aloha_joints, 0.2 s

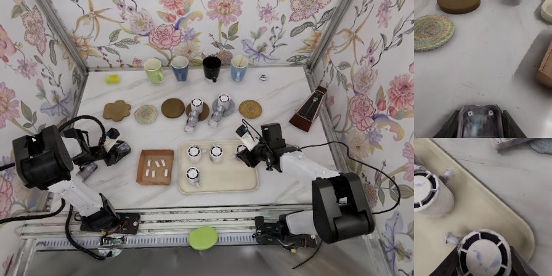R joints 16 80 34 -10 -20 -27, 290 -159 52, 41 48 -78, 76 -65 0, 52. L joints 31 100 35 -13 55 75, 294 325 13, 54 -63 -56, -76 -65 0, 43. Camera -137 -41 878, 50 3 -87, 7 -100 0
[0.539, 1.742, 0.611, -0.224, 0.954, 1.310, 0.45, 0.285, 1.394, 0.597, -0.168, -0.351, -0.464, 0.55]

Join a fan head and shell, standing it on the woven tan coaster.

[0.534, 1.670, 0.659, -0.359, 0.953, 1.307, 0.00, 0.283, 1.370, 0.635, -0.234, -0.363, -0.468, 0.12]
